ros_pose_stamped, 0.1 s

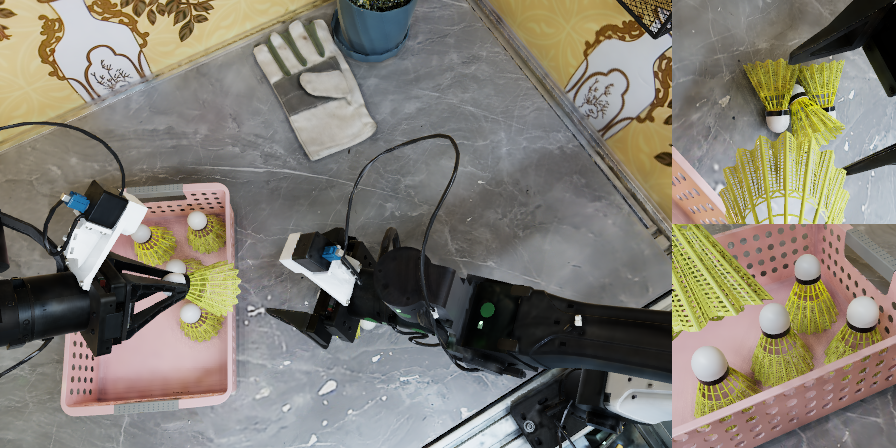R 303 -24 144, 65 66 -38, 68 -73 -9, 82. L 344 95 213, -10 -78 -62, -83 -28 48, 25. Camera 159 -3 745, 28 -16 -95, -49 -87 0
right_pose: {position: {x: 0.3032, y: -0.0239, z: 0.1444}, orientation: {x: -0.782, y: -0.284, z: -0.502, w: 0.237}}
right_gripper: {position: 0.0823}
left_pose: {position: {x: 0.3442, y: 0.0954, z: 0.2129}, orientation: {x: 0.782, y: -0.445, z: 0.166, w: 0.404}}
left_gripper: {position: 0.0245}

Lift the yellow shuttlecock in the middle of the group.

right_pose: {position: {x: 0.2967, y: -0.0346, z: 0.1361}, orientation: {x: -0.848, y: -0.164, z: -0.470, w: 0.181}}
right_gripper: {position: 0.0831}
left_pose: {position: {x: 0.3309, y: 0.1234, z: 0.2278}, orientation: {x: 0.809, y: -0.448, z: 0.152, w: 0.349}}
left_gripper: {position: 0.0190}
